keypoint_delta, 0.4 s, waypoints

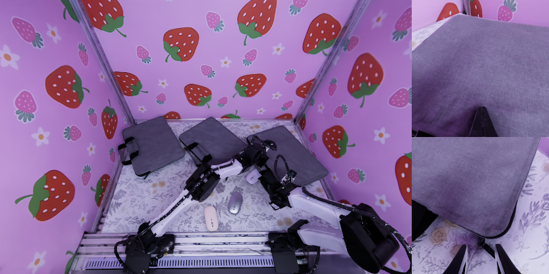R 365 827 349, 46 74 49, 74 -2 -67, 32. L 329 834 558, 71 46 54, 61 -1 -79, 0. Camera 879, -1 77 64, 100 1 0

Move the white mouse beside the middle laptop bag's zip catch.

R500500500497500503503500497 L494434502514463508509463515
